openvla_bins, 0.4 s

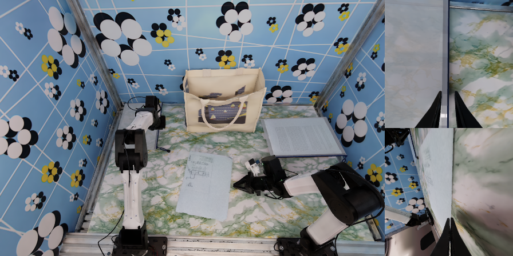R 192 251 901, -79 24 56, 58 59 57, 0. L -183 -13 1124, 5 19 98, 100 -3 -5, 23. Camera 893, -4 -61 -79

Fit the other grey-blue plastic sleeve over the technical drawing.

128 128 128 128 128 128 0 129 131 134 129 128 128 64
